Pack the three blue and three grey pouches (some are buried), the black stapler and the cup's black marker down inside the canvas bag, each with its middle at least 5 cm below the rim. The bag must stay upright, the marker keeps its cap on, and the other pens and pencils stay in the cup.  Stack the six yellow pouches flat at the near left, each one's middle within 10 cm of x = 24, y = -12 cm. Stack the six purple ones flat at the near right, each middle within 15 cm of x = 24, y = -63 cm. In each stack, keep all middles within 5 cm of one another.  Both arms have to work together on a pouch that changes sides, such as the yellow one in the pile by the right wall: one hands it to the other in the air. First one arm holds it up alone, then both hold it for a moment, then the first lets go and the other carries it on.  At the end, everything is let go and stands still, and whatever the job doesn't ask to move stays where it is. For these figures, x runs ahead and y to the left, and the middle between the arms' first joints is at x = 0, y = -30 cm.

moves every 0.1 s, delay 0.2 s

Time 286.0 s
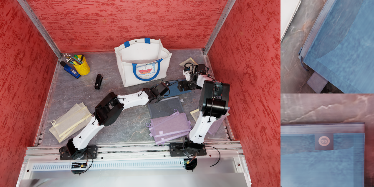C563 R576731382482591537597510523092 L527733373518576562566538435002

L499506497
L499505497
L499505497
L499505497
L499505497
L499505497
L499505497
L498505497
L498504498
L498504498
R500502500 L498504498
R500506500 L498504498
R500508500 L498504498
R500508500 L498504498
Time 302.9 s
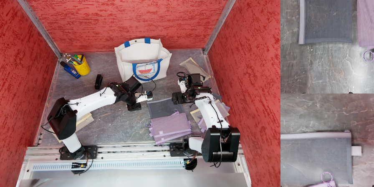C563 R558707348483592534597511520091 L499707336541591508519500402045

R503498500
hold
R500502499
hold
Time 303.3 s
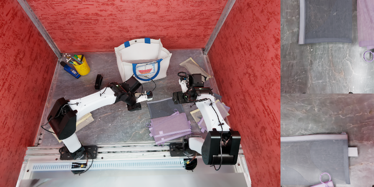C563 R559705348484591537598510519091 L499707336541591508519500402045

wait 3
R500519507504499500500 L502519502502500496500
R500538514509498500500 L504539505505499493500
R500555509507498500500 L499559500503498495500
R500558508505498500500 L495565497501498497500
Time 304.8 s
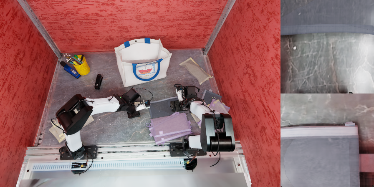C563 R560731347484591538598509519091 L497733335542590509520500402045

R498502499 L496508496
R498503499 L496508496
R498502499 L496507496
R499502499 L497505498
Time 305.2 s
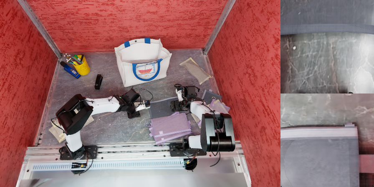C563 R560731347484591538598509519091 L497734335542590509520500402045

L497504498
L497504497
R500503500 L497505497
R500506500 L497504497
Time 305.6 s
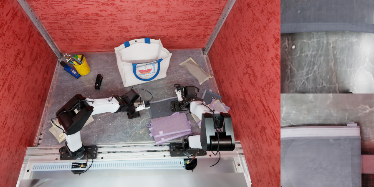C563 R559731347484591537598509520091 L497734335543590509521500402045

R500507500 L496504497
R500507500 L497504497
R485507495 L497504497
R471506488 L497504497
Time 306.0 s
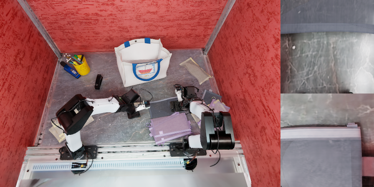C563 R559732348484591538598509520091 L497734335543590509521500402045

R460504484497500502500 L496504497
R462506481496502503500 L496504497
R473505483495505503500 L497504497
R480507484495506503500 L497504497
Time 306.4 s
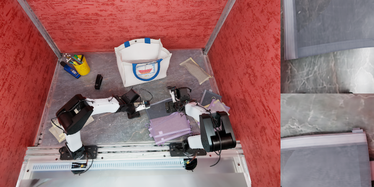C563 R550732347484590540597506525091 L497734335543590509521500402045

R483506484495506503500 L496504497
R484506485495505503500 L496504497
R486505485494504503500 L496504497
R485505485494502505500 L497504497
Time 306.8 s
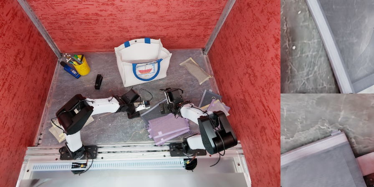C563 R543733346485590541597505523091 L497734335543590509521500402045

R483505485494500506500 L497504497
R480504485493498507500 L497504497
R478504484493497508500 L496504497
R475503484493497509500 L496504497
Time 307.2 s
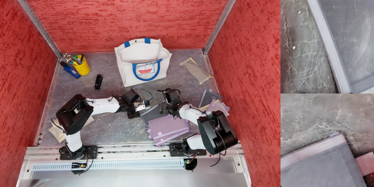C563 R543733345490590543598502518092 L497734335543590509521500402045

R473502483492496509500 L497504497
R474502483492496510500 L497504497
R475502484492495510500 L498504497
R476501484492495511500 L498504497
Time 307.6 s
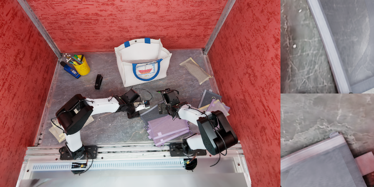C563 R542732345492590544599501516092 L497734335543590509521500402045

R476501484491494511500 L498504497
R500500500500500500500 L498504497
R500500500500500500500 L498504497
L498504497
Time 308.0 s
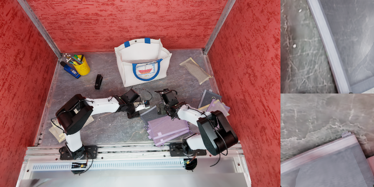C563 R539732344489589543598503519092 L497734335543590509521500402045

L498504497
L498504497
L498504497
L498504497
L498504497
L498504497
L498504497
L498504497
L498504497
R495497499500499502500 L498504497
R490494499500497505500 L498504497
R487485499506495512500 L498504497
R485477500512494518500 L498504497
R488468499515498527485 L498504497
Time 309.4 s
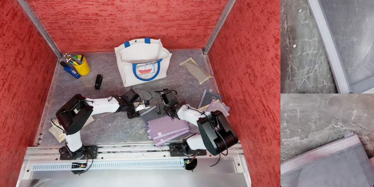C563 R538732344486589543598505520092 L497734335543590509521500402045

R491461503516503533485 L498504497
R490457503511503536480 L498504497
R486455501506501537487 L498504498
R485455499502494536481 L498504497
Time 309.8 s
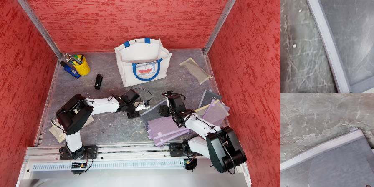C563 R538724341466577554594528519072 L497734335543590509521500402045

R485457495501488535487 L498504497
R488467493494489531481 L498504497
R488472493489491527487 L498504497
R484469495486491517477 L498504497
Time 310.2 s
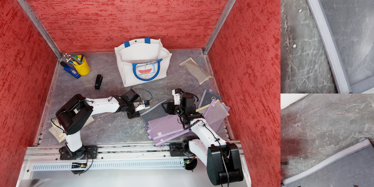C563 R538716342446564555582554518050 L497734335543590509521500402045

R483465496485491509483 L498504497
R483464499486492504467 L498504498
R485469500487494502476 L498504497
R487477498492496502492 L498504497
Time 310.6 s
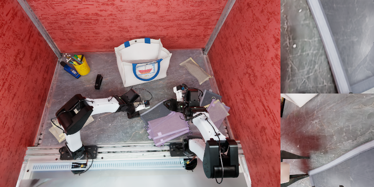C563 R535709342434562543573568513016 L497734335543590509521500402045

R488479498497497502500 L498504497
R490482498500498502500 L498504497
R492482501502498502500 L498504497
R495482504504499502500 L498504497
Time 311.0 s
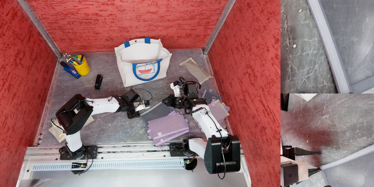C563 R531704342432565534572569511000 L497734335543590509521500402045

R497483504504500502500 L498504497
R498484505504500501500 L498504497
R498484505504500501500 L498504497
R498485505504500501500 L498504497
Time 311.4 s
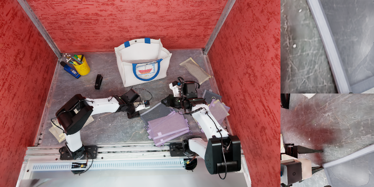C563 R530703341432565533571569511000 L497734335543590509521500402045

R499485505504500501500 L498504497
R499487504504500501500 L498504497
R499492502 L498504497
R499497500 L498504497
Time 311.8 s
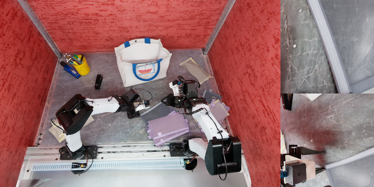C563 R530700342431564535571569512000 L497734335543590509521500402045

L498504497
L498504497
L498504497
R515510499500500482540 L491499494499501503500
R529520497500501463540 L484494491498501504500
R537522499502500453540 L477482488497501505500
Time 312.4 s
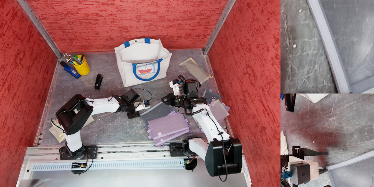C563 R530699342433565535572568513014 L497734335543590509521500402045

R541524500502499450540 L472470487497502505500
R541523502501499452540 L471455489497501504500
R538521503500498454526 L474444493
R526515502500498470510 L502431503503502497500
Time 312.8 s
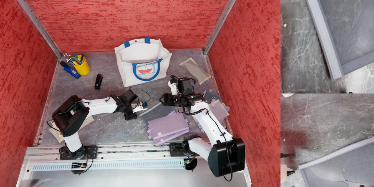C563 R537703343463585538593533517082 L489730331537593504522496403045

R516510501499498484500 L530420513506503493500
R511506500499500492500 L534435515507503492500
R507505500499500495500 L522459507505502495500
R506505501499500496500 L503487497
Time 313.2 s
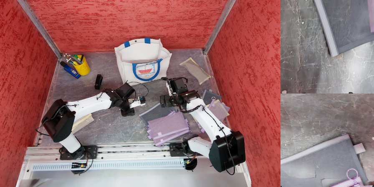C563 R540705343480591537597514520091 L491714333539592507522498403045

R506505501499500496500 L499491497
R506504501499500496500 L503489501
R505504501500500496500 L505489502502501498500
R505503501500500497500 L506488503503501497500
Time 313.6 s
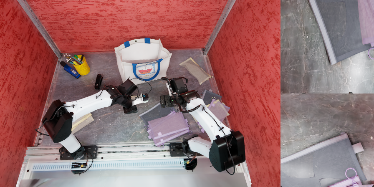C563 R540705343481591537597512520091 L493710333539592507521498402045

R503502500 L506489504503501497500
R502502500 L504490503502500497500
R501502499 L503492503502500498500
R500502499 L502494502
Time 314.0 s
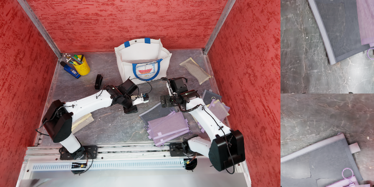C563 R541706343483591537597510520091 L494709333540591507521498402045

L501495501
L500496501
L500497500
L500497500
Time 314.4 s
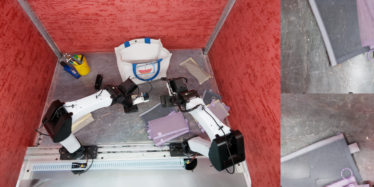C563 R542706343483591537597509521091 L494708334540591508521499402045

L500497500
hold
hold
hold
hold
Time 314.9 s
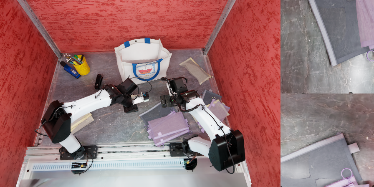C563 R542706343483591537597509521091 L494707334541591508521499402045

hold
hold
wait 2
R506501502492514502460 L507500494500516500540
R513503502484529505460 L513500488501532501540
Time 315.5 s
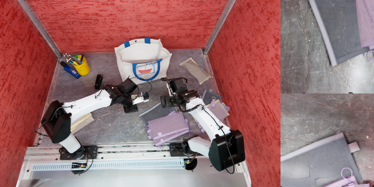C563 R542706343484592537597509521091 L494707334541591508521499402045

R516501506480538506473 L519500485500542501528
R516497508481540506494 L521506483499545502508
R512495506481539506500 L517512480497545503500
R511497504480540506500 L513513478497544504500
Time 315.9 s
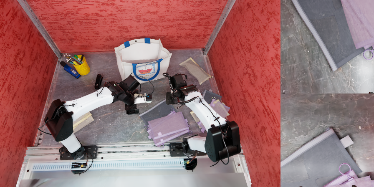C563 R546708346490596526599513490047 L500703334544590501492505400091

R510497502479540506500 L511511478497544503500
R509498501479540506500 L509511478497544503500
R508497500478540506500 L506511479497544503500
R507497499478540505500 L503512479496544503500
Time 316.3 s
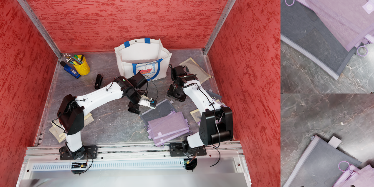C563 R549708350493599514589512456047 L506704332540591489457508410091

R507497503480537505500 L505512484497539502500
R507497505482533504500 L507511488497535502500
R504496501487523503500 L503511488496524502500
R501496495491514502500 L498512487494515503500
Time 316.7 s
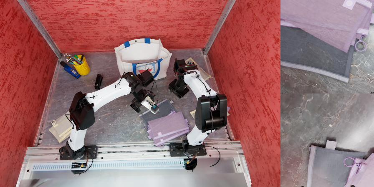C563 R552709355491600500567506426047 L511703331534592480427513433091

R498495490493507502500 L492513485492509504500
R498495491494504502500 L494513488492505504500
R499495493495503501500 L496512489492503504500
R499495494496502501500 L497512490492502503500
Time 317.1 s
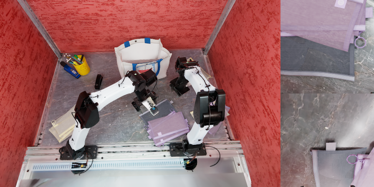C563 R553709356489599496556503417047 L512703331531592477418514445091

R500497495497501501500 L497511492493502503500
R500499496497501501500 L497507494495501502500
R501500497 L498503497
hold
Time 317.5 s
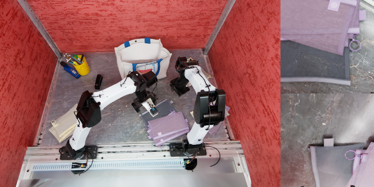C563 R552708355488599493554501416047 L511706329528592472416509446091

hold
hold
hold
hold
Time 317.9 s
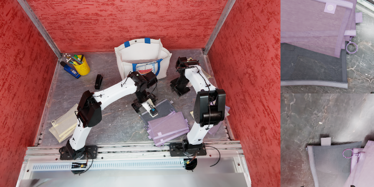C563 R553708354488599492554499416047 L511706328528591469416508447091

R499524510504500500500 L505522506503500497500
R497547518508500500500 L510545511505500494500
R497565513506500500500 L505563508504500496500
R497570507503500500500 L503566506503500497500
R497552503502500500500 L503552503502500498500
R497537500501499500500 L501540500501500500500
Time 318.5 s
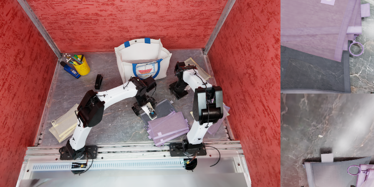C563 R553724354488599491553499415047 L511722327528591469416508447091

R496519501 L501523500
R496511501 L501512501
R496506500 L500507501
R497506498 L498507500
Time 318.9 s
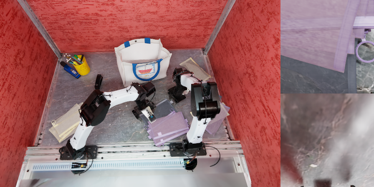C563 R553732354488599491553499415047 L511730327528591470416508447091

R497506496 L498507500
R497505496 L497507500
R498504496 L497506499
R499503498 L498505499
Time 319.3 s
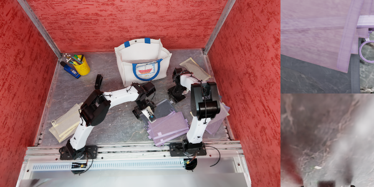C563 R553733354488599492553500415047 L511730328528591470416509447091

R500502499 L499503500
hold
hold
hold
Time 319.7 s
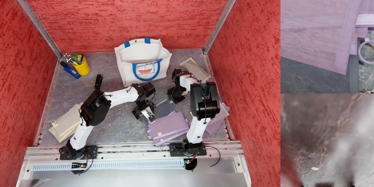C563 R552733354488599492554500416047 L511731327528591470416509447091

R500502499 L499503500
R500506499 L499506501
R500507500 L499508500
R500506500 L499508500
R500506500 L504506505
R500506500 L510505510
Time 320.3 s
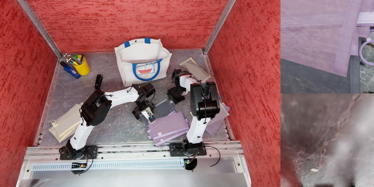C563 R552734354488599492554500416047 L511733327528591470416509447091

R500505500 L514505514
R500505500 L518503516
R500504500 L517501516503500497500
R500504500 L516503514503500496500
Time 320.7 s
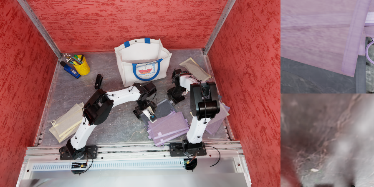C563 R552734354488599492554500416047 L513733329527591468416506446091

R500503500 L514502512504501496500
R500503500 L514502512504501495500
R498502504 L511501516505501495500
R495501507 L508501520505500495500
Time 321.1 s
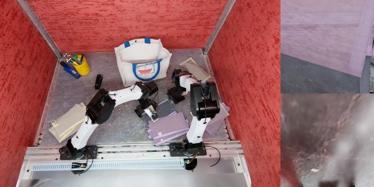C563 R552734354488599492553500415047 L514733330525591467416504446091

R491501514 L505501526505500495500
R488500518 L501501531505500495500
R486502520 L497500534506501496500
R486502517 L496500533506502496500
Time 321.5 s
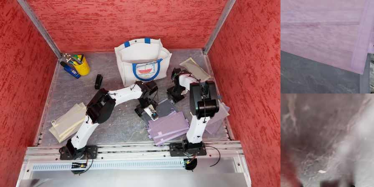C563 R551734357488599493553500415047 L514733331526590466416504446091

R488504511 L498502528506502496500
R489505508 L499504525507503497500
R490504507 L500503524507503497500
R490504507 L500503524507503497500
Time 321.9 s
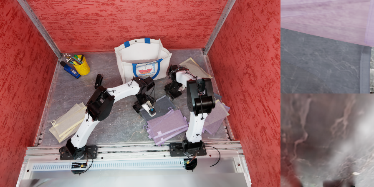C563 R548734363489599494553500415046 L511733337528590466417505444091

R490506507 L499503524507502497500
R490505506 L499503525507502497500
R490505506 L499503524507502498500
R491505504 L500504523507502498500
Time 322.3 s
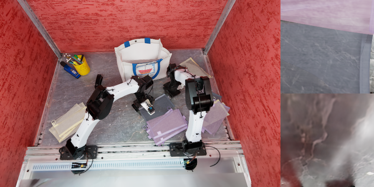C563 R547734366489599494553500415046 L509733339528589465417505445091

R493505502 L501504520508502498500
R494506500 L503503518508503498500
R495506499 L503504517508503498500
R495505499 L503503517508502498500
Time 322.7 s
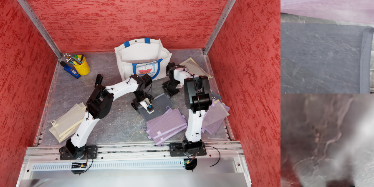C563 R546734367489599494553500415046 L509733341528589465417505445091

R500500500500500500500 L500500500500500500500
L500500500
hold
hold
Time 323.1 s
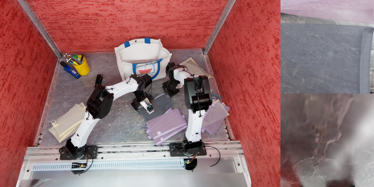C563 R546734367489599494553500415046 L509733341528589465417505445091

L501500502
L501501502
L501501502
L501501502
L501501502
hold
R500502500 L504497502501501498500
R500503501 L508494503500501497500
R500503500 L512487505499502489500
R500503500 L516479506499503481500
R500503500 L516467507501505470485
R500503499 L517457507504508462485
R500503499 L520445510513508457479
